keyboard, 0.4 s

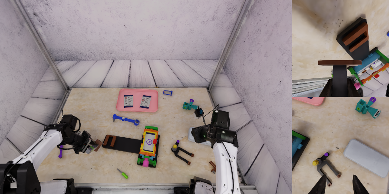R 257 698 380, -14 82 55, 97 -1 25, 39. L -282 792 347, 55 83 10, 55 -44 71, 20. Camera 892, 0 75 66, 100 0 0

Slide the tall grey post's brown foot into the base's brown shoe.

L> d13 f12 s12 k13 q7 l5 x20
